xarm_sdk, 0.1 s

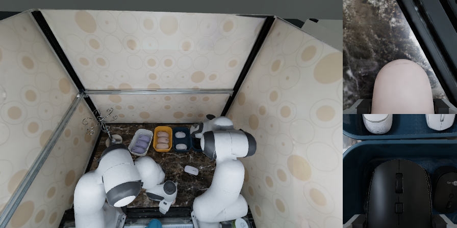R 523 -369 108, 0 1 -100, 100 -5 0, 59. L 97 -70 21, 0 -1 -100, -88 47 0, 57. Camera -91 -49 1128, 66 -4 -75, -3 -100 3
right.set_servo_cartesian([522.8, -368.7, 107.7, -179.9, -0.3, 87.3])
right.set_gripper_position(642)
left.set_servo_cartesian([96.7, -69.9, 20.6, -179.9, -0.4, -117.8])
left.set_gripper_position(625)

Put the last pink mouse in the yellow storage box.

right.set_servo_cartesian([528.0, -369.8, 70.6, -179.9, -0.3, 87.4])
right.set_gripper_position(204)
left.set_servo_cartesian([97.0, -65.0, 49.4, -180.2, 0.1, -117.9])
left.set_gripper_position(179)
